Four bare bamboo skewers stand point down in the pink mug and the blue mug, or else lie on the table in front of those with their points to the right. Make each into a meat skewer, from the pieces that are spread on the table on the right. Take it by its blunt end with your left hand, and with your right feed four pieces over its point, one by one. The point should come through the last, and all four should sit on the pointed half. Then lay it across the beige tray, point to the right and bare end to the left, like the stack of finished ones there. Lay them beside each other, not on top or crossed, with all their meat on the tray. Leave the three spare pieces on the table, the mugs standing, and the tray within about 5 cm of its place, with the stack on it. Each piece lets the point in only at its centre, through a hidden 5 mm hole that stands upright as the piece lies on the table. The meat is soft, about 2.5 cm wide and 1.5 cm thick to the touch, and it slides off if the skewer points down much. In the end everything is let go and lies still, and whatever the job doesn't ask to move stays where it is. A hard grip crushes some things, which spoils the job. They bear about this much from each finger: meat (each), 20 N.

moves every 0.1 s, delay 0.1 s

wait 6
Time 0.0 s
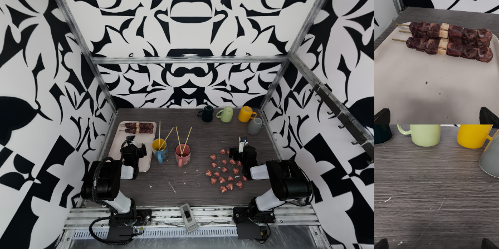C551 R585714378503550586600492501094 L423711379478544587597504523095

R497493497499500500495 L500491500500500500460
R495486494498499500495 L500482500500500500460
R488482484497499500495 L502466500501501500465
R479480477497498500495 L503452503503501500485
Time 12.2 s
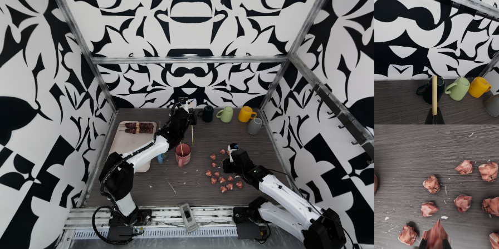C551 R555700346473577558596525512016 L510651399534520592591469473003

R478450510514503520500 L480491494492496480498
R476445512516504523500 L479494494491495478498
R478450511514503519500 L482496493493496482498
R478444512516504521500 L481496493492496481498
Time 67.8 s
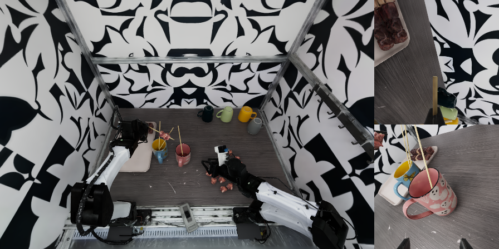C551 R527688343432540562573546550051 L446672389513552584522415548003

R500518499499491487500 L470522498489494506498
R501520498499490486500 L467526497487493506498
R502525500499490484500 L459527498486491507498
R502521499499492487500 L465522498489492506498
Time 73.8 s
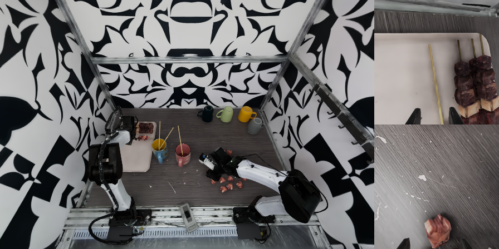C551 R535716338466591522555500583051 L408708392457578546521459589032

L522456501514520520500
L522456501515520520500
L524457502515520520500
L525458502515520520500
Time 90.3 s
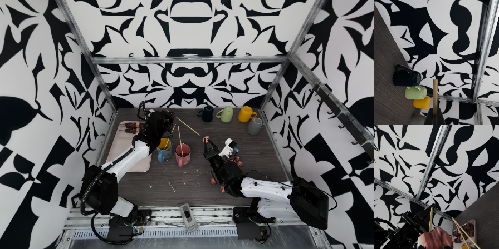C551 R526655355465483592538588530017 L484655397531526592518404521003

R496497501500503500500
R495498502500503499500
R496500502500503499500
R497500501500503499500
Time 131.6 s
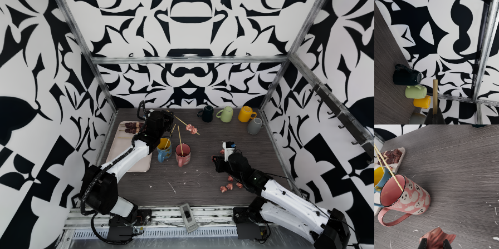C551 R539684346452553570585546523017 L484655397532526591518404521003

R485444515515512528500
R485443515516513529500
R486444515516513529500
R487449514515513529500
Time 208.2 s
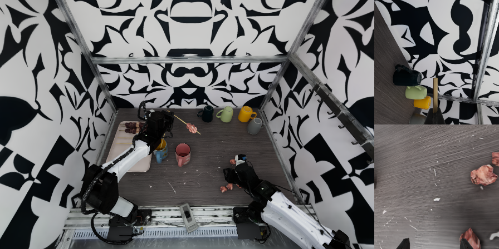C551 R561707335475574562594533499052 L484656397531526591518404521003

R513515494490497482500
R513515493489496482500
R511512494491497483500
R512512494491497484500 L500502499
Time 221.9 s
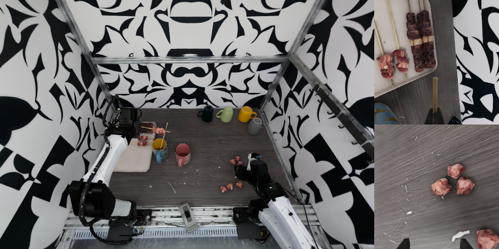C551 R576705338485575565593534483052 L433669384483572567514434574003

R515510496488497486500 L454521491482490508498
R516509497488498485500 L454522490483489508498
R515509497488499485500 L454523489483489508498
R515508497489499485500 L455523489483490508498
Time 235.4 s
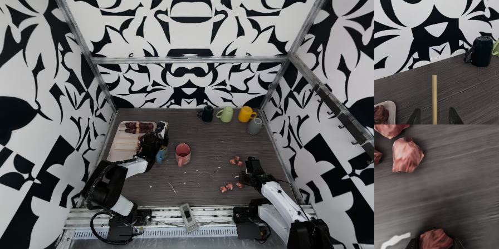C551 R588724333508592539598499482037 L474682390531517593593513466032

hold
hold
hold
hold
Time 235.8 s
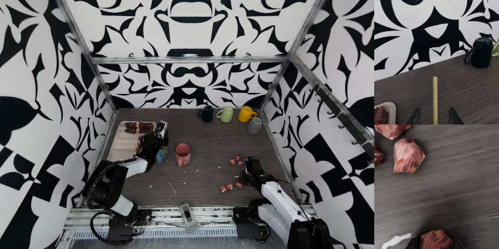C551 R588724333508592539598499482037 L474681390532517593593513466032

hold
R500500500501500500495 L500501500499500499468
R500500500501500500495 L500501500499500499468
R500500500501500500495 L500501500499500500488
R500500500500500500495
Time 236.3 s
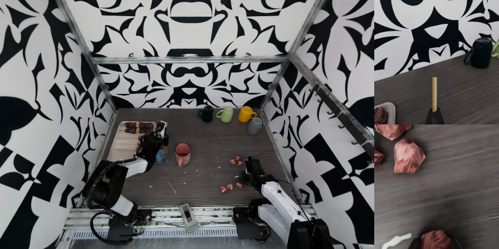C551 R588724333508591540598499482032 L474681390532516593593512466003

R500500500500500500495
R500500500500500500495 L500502500
R500500500500500500495 L500502500
R500500500500500500495 L500502500
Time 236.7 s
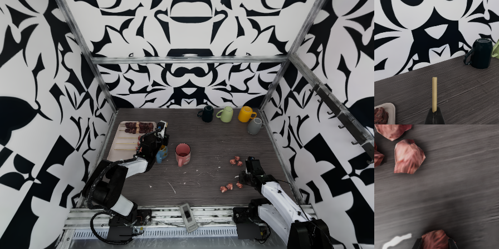C551 R588724333508591540598499482026 L474681390532516593593512466003

R500500500500500500495 L500502500
R500500500500500500495 L500502499
R500500500500500500495 L500502499
R500500500500500500495 L500502499
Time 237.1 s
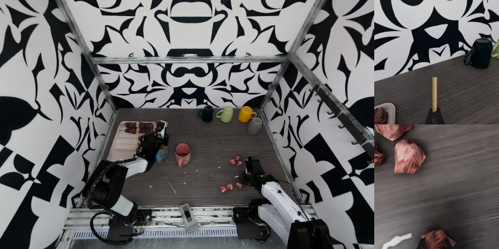C551 R588724333508591540598499482019 L474681391532517593593512466003

R500500500500500500495 L500502499
R500500500500500500495
R500500500500500500495
R500500500500500500508 L502493503
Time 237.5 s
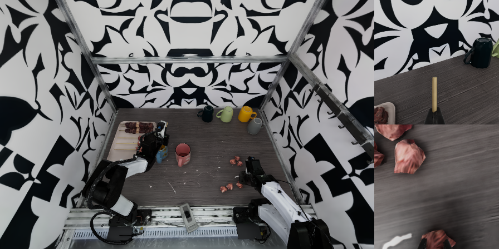C551 R588724333508591540598499482017 L474681390532517593593512466003

L503484506
L506472510
L507461512
L508454513
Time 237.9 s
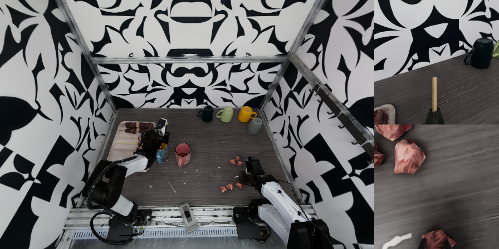C551 R588724333508591540598499482017 L475678393532519593593512466003

L507453512
L508456510
L508459508
L507460507
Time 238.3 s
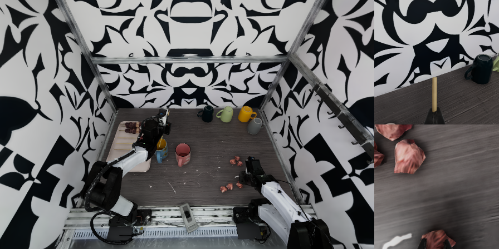C551 R588724333508591540598499482017 L478664399532517593593512466003

L506460507
L505465505
L505471504
R499492500500500501500 L504480503499499499498
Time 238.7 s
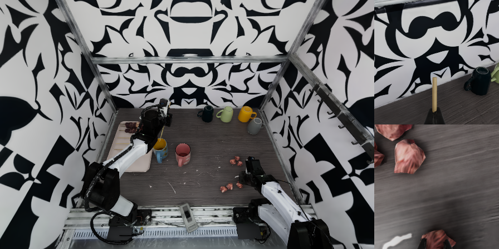C551 R588724333508591540598499482017 L480652402532516593593512466003

R497485501 L503485503
R491471503504500504500 L503489503497498494498
R485459507507501507500 L503490503495497490498
R483458507507501508500 L504493503495497489498
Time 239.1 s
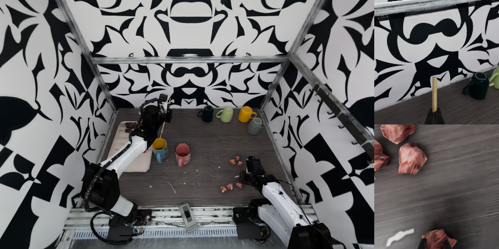C551 R587718334506590544599502483017 L480646403532517593594508466003

R480460506507502510500 L504494503494497487498
R477463504506503512500 L503494503494496485498
R474461505508503513500 L503492503494496483498
R472458508510503514500 L504491502494495482498
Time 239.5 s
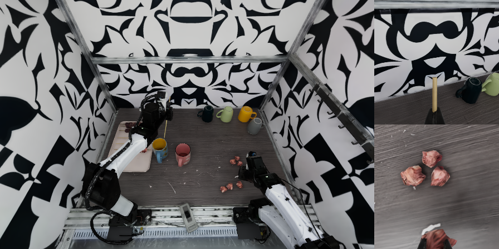C551 R581708336499586551598511484017 L481644404532519593595495469003

R471457510510504515500 L504490502494495481498
R471457511511505515500 L504490503494495481498
R471456512511505516500 L504494502493495481498
R471455513512505516500 L504497500493495482498
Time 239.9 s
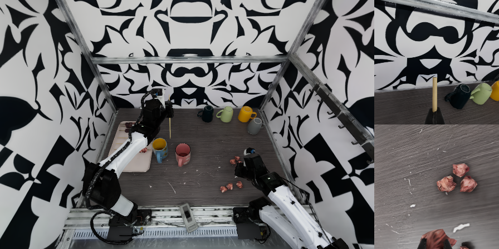C551 R570697338486579559595527487017 L482641404531519593593474475003

R472452517514506516500 L506500498493496482498
R470450519516507516500 L505502498493495482498
R469449521516507516500 L503502498494495481498
R469448522516507517500 L502503497494495481498
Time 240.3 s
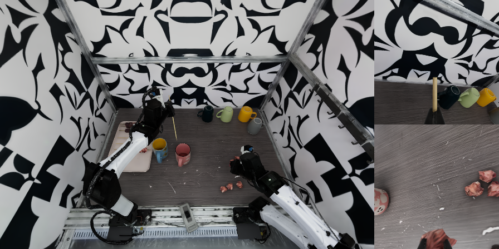C551 R562688340477572566592539490017 L483642404531522593589459480003

R470447523518508518500 L501505497494495480498
R469446523519508519500 L502508495493495479498
R473450520517507518500 L502509495494495482498
R473447521519508520500 L501508494494494480498
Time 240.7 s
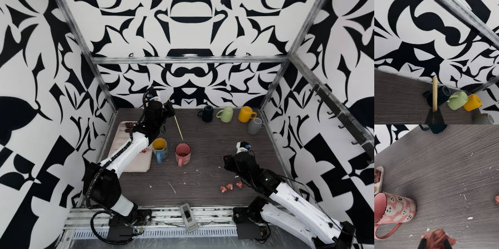C551 R552680344470561573586550493017 L483645403531523592580442488003

R472444521521508523500 L500506493493494477498
R470445520523507525500 L500506493493493474498
R472448520523507526500 L500504492493493472498
R476457518523507526500 L500502491494493471498
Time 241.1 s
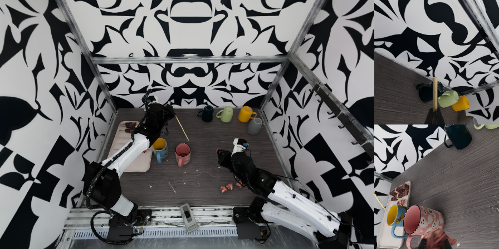C551 R542669348463543583576565500017 L483650402530527591567426500003

R478462515522506526500 L499499491494493471498
R481462513523506527500 L500496491495493471498
R483459511523506527500 L500495491495493471498
R490461509519505523500 L501493492498495478498
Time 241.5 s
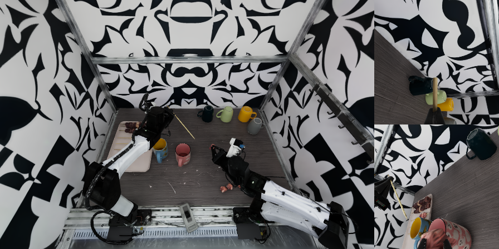C551 R535666351460521589564576510017 L483655401530530591546412514003

R492462507519504523500 L501494492498495480498
R494464505519504523500 L501494492499496481498
R493471503516503519500 L501494493500497483498
R494472501514503516500 L501494493501498487498
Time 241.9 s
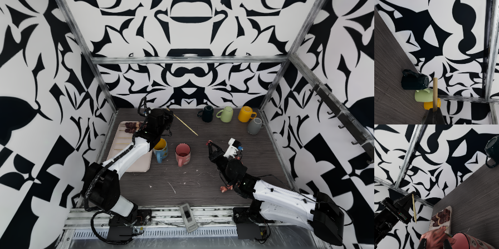C551 R531662354461501592550584521017 L483657399530530590526406523003

R496469501514503516500 L501493494502499491498
R497473501513502514500 L501493493503499493498
R496481500509502510500 L501491494504500495498
R495482500507501508500 L501490494504500497498
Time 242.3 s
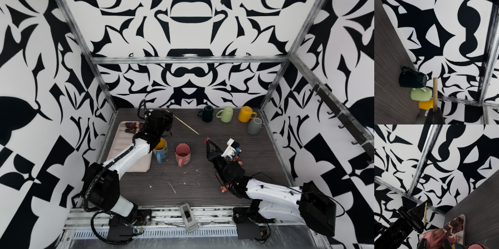C551 R529658355463490592542587527017 L483659399530530590521405525003

R496483499505501506500 L502488495505500498498
R498486499504501504500 L502488495505500498498
R499486499504501504500 L501488495505500498498
R499487499503501503500 L500488496505500498498
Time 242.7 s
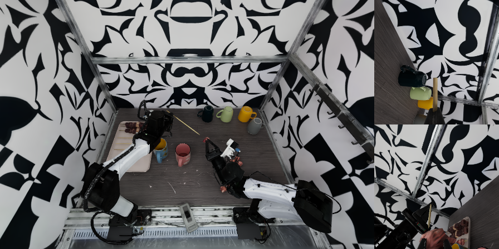C551 R528657355464486592540587529017 L483659398531530590520405525003

R499488500503501503500 L500490497504500499498
R498490500503500502500 L500493499
R498490500502500502500 L500498499
R498491500
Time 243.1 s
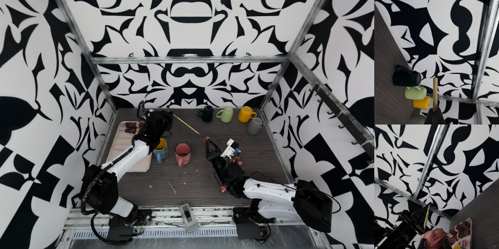C551 R528656355464484592539587530017 L484655398532526591518404521003

R499492500
R500495500
hold
hold
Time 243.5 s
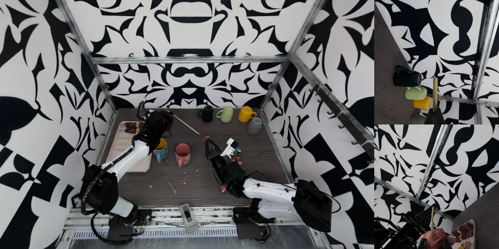C551 R528654355464483592538587531017 L483656397531526591518404521003

hold
R497500502
R494500504500501500500
R494501504
R493503504500502500500
R493503504
R493502504500503500500
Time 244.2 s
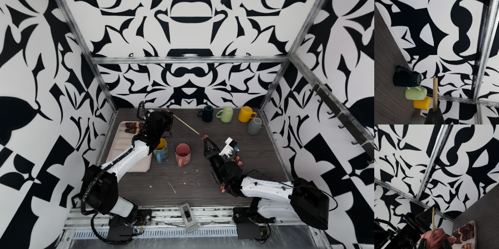C551 R526654356465483592538587531017 L483656397531526591518404521003

R494501503
R494500502
R496501502
R497502502
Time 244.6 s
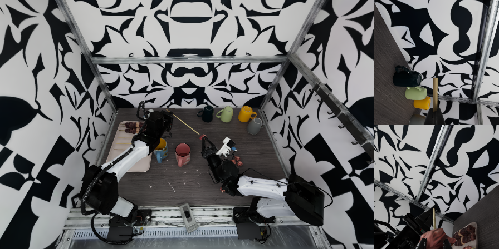C551 R524653357467482593538587530017 L483656397531526591518404521003

R499503501
R499503501
R498504501
R498504501
R499503500
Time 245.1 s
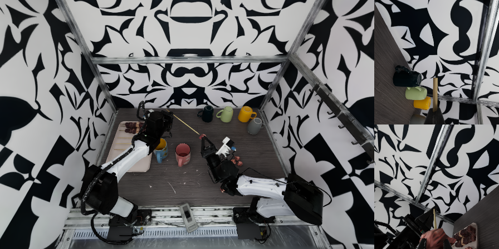C551 R524654357468482593538587530017 L483656397531526591518404521003

R499502500
hold
hold
L504500499500501500498
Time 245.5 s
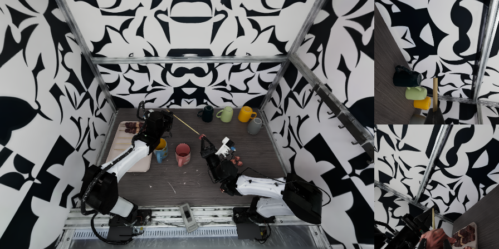C551 R523654357468483593539587530017 L483656397531526591518404521003

L507500497500502500498
L512500495500503500498
L513500494500503500498
L516500493500504500498
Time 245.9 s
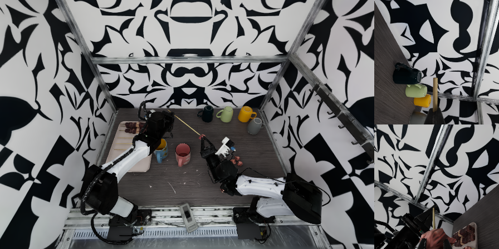C551 R523654357468483593539587530017 L486656396533526591519404520003

L517500492500504500498
L519500491500505500498
L518500491500505500498
L516500492500504500498
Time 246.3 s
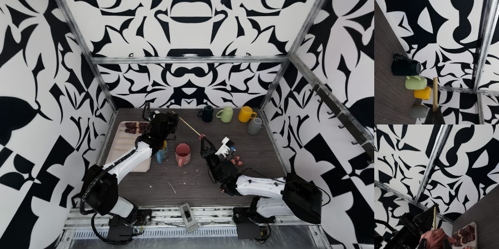C551 R523654357468483593539587530017 L492656393538526589520404519003

L510500495
L508500496500502500498
L507500496
L507500496500502500498
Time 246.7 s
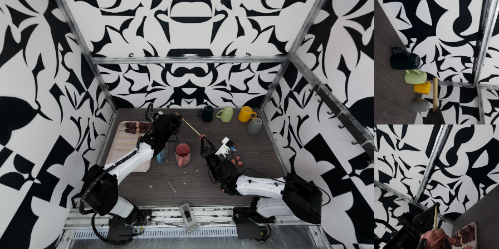C551 R523654357468483593539587530017 L496656391541526587521404519003

L508499496
L507500496500502500498
L508500496
L506500497500502499498
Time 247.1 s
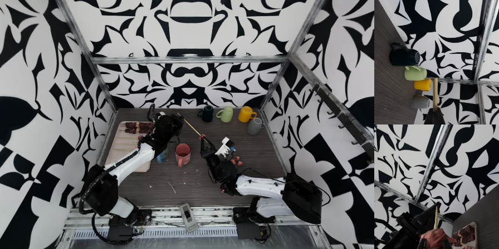C551 R523654357468483593539587530017 L499656390543526586521404518003

L503499499
hold
hold
hold
R500500500500500500536
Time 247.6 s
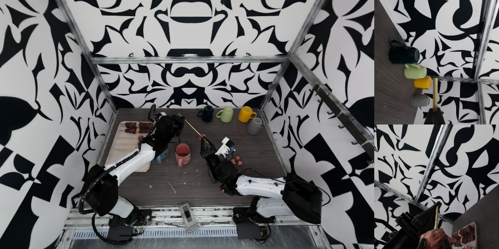C551 R523654357468483593539587530017 L500656389544526586521404518003

R500500500500500500536
R508498498500500500519
R516496496
R530496493499500498500
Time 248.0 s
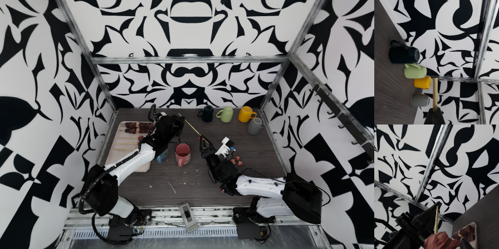C551 R523654357468482593539587530052 L500656389544526586521404518003

R541500490497500496500
R537506491495499494500
R529525494490497490500 L498500502500499500498
R522545497485495484500 L495500503
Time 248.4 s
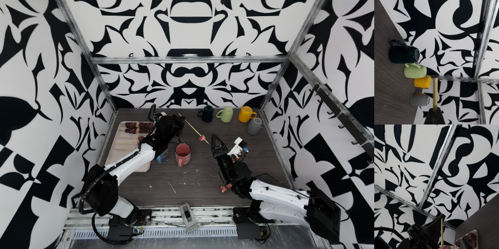C551 R536647354471479593537587531052 L500656389544526586521404518003

R516553498484495483500 L494499504500498500498
R516556498483495483500 L490500506500497500498
R516557499482495484500 L486499508500496500498
R520558500482495484500 L484499510500495500498
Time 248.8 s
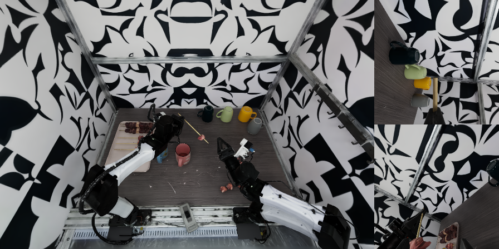C551 R545658354468495595550584521052 L498656390543526586521404518003

R522558499481495485500 L482500510500495500498
R522558498481494485500 L481500511500495500498
R520557497481494485500 L481499510500495500498
R520557496481493484500 L482500510500495500498
